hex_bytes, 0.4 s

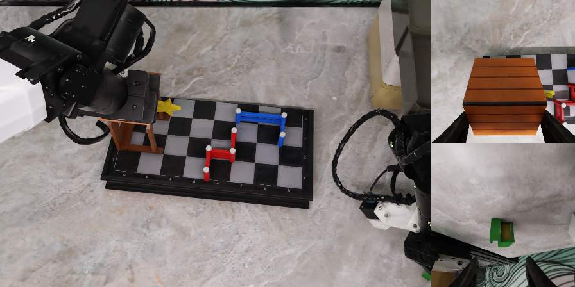R 330 666 188, 35 90 -25, 59 0 81, 51. L -139 554 395, 6 87 49, 99 0 -12, 77. Camera 731, -1 87 50, 100 1 0

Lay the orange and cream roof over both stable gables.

8008008008008008007057C87FF8698008008009D0
